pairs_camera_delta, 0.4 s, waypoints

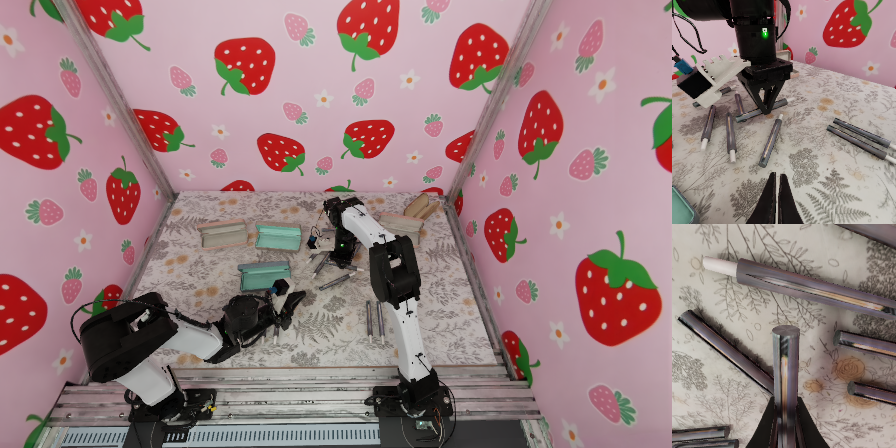R 21 133 989, -4 70 71, 26 -68 69, 14. L -99 203 847, 75 -34 57, 64 59 -49, 3. Camera 893, 3 -65 -76

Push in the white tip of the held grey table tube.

R: position x=-8 y=-16 z=-21 rotation rx=+0.1 ry=+14.4 rz=+18.2 grip=-14 | L: position x=-6 y=-7 z=+0 rotation rx=+0.5 ry=-0.1 rz=-0.7
